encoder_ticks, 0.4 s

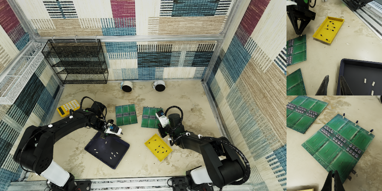R joints 19 80 25 15 -11 -10, 318 -168 52, 64 42 -64, 54 -84 0, 4. L joints -23 93 57 -41 52 89, 234 64 109, -18 -78 -60, -91 37 -20, 19. Camera -127 -61 884, 63 -1 -77, -3 -100 -1
2262,2960,2329,2219,1922,1931,4,1782,3110,2700,1582,2634,3062,19

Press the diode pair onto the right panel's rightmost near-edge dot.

2268,2972,2330,2230,1927,1937,0,1781,3110,2701,1581,2634,3062,18
